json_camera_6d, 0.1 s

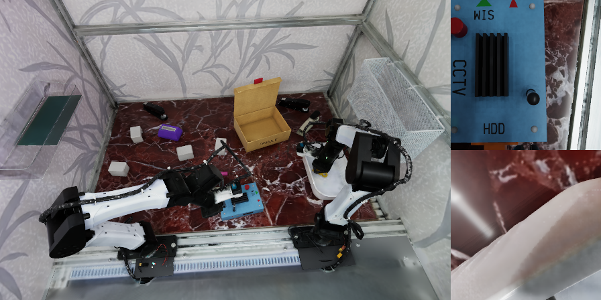R 383 80 969, -3 56 83, 56 -68 48, 22. L -11 190 803, 50 39 77, 21 81 -55, 6. Camera 872, -2 -57 -82
{"right": {"position": [0.383, 0.080, 0.969], "rotation": [-0.828, -0.477, 0.294, 0.559, -0.677, 0.478], "gripper": 0.022}, "left": {"position": [-0.011, 0.190, 0.803], "rotation": [0.837, -0.439, -0.326, 0.209, 0.808, -0.550], "gripper": 0.006}}

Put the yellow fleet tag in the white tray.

{"right": {"position": [0.385, 0.076, 0.973], "rotation": [-0.830, -0.484, 0.279, 0.557, -0.684, 0.471], "gripper": 0.017}, "left": {"position": [-0.012, 0.192, 0.804], "rotation": [0.840, -0.437, -0.322, 0.208, 0.807, -0.553], "gripper": 0.006}}
